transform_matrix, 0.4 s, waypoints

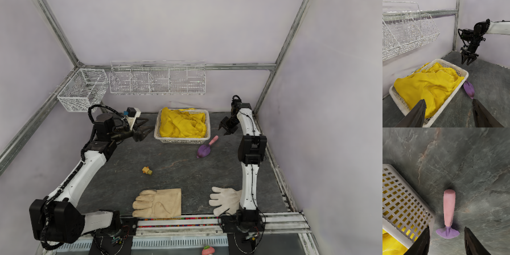R 494 -266 93, 11 36 -93, -62 -70 -35, 42. L 371 138 316, 56 -80 -19, -82 -58 2, 59. Camera -111 -43 879, 63 -3 -77, -3 -100 1
right matrix: 0.775 -0.622 0.113 0.494 -0.615 -0.701 0.361 -0.266 -0.146 -0.349 -0.926 0.093; gripper: 0.042
left matrix: 0.125 -0.817 0.563 0.371 -0.141 -0.577 -0.805 0.138 0.982 0.021 -0.188 0.316; gripper: 0.059

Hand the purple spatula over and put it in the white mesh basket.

right matrix: 0.773 -0.629 0.086 0.491 -0.612 -0.701 0.366 -0.265 -0.170 -0.336 -0.927 0.090
